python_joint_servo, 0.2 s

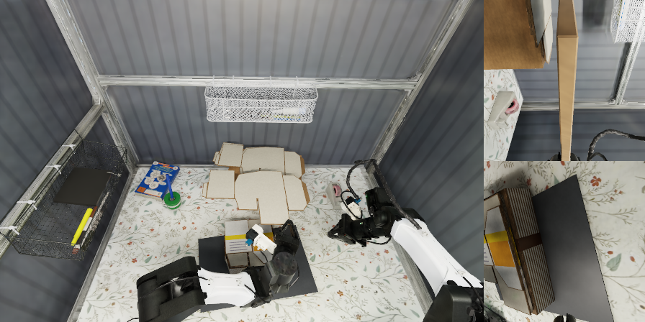R joints -2 85 64 -53 -34 15, 306 -217 158, 23 56 -79, -13 -79 -60, 0. L joints -68 104 52 48 -53 -91, 298 -67 222, 97 -25 -4, 3 -4 100, 3. Camera -84 62 902, 69 3 -72, 4 -100 0
right.servo_j([-0.038, 1.481, 1.118, -0.933, -0.590, 0.270])
right.gripper.move(0.000)
left.servo_j([-1.178, 1.810, 0.916, 0.835, -0.927, -1.587])
left.gripper.move(0.003)

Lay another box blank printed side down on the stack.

left.servo_j([-1.282, 1.739, 0.866, 0.859, -1.064, -1.578])
left.gripper.move(0.000)
